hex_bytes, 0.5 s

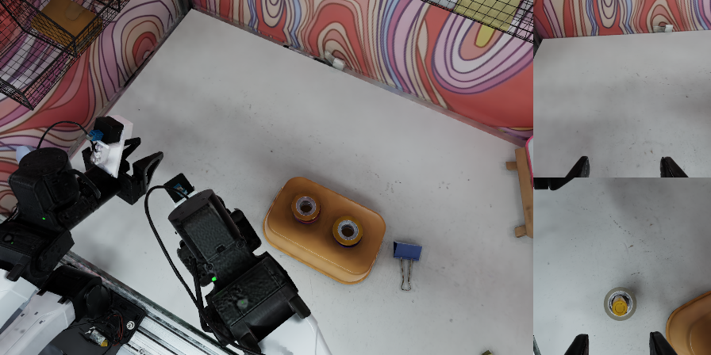R -98 553 127, -35 81 47, 80 0 59, 40. L -223 566 276, 48 41 77, 85 1 -53, 45. Camera 742, -1 93 37, 100 1 0

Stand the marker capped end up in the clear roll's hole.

8017FD8048008008008C38008008008008008007EA
